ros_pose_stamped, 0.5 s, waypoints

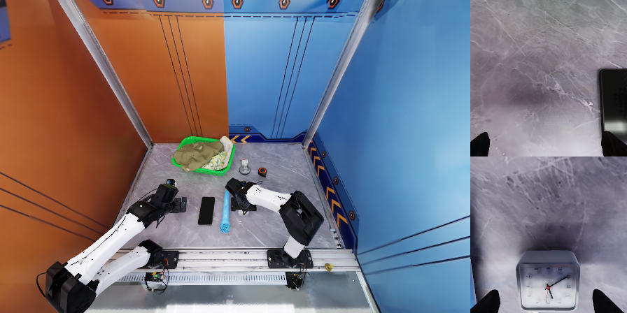R 233 -101 47, 17 0 -99, 0 -100 0, 80. L 227 235 130, 56 0 -83, -1 -100 0, 94. Camera -128 -64 892, 65 0 -76, 0 -100 -1
right_pose: {position: {x: 0.2332, y: -0.1010, z: 0.0474}, orientation: {x: -0.996, y: -0.001, z: -0.086, w: 0.002}}
right_gripper: {position: 0.0801}
left_pose: {position: {x: 0.2266, y: 0.2348, z: 0.1296}, orientation: {x: 0.956, y: -0.004, z: 0.295, w: 0.000}}
left_gripper: {position: 0.0935}

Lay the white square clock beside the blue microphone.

right_pose: {position: {x: 0.2035, y: -0.1060, z: 0.1151}, orientation: {x: -0.997, y: 0.000, z: -0.080, w: -0.005}}
right_gripper: {position: 0.0795}
left_pose: {position: {x: 0.2268, y: 0.2339, z: 0.1300}, orientation: {x: 0.956, y: -0.005, z: 0.294, w: 0.000}}
left_gripper: {position: 0.0944}
